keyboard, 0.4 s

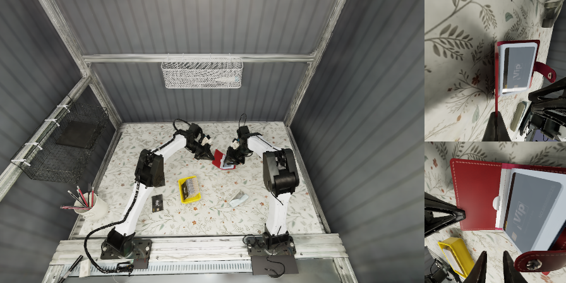R 76 818 516, -53 85 5, 84 53 -12, 16. L -3 839 555, 75 64 -17, 62 -77 -15, 2. Camera 886, 0 78 63, 100 1 0

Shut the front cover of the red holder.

R> w1 L> l1 x2
